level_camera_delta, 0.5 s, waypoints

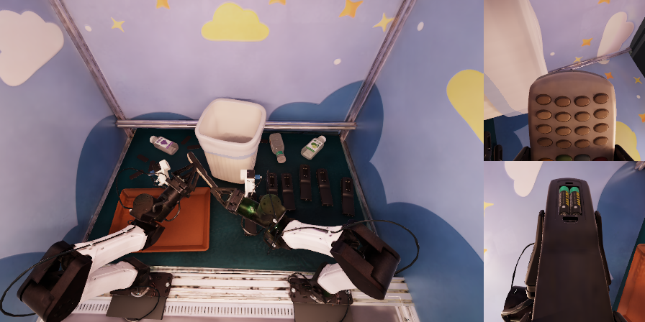R -88 629 358, -89 -12 44, 4 94 33, 48. L -162 604 432, 62 -27 74, -1 -94 -34, 50. Camera 895, -1 79 61, 100 1 0

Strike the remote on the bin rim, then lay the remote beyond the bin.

R499499501501500500456 L501500498501501501520
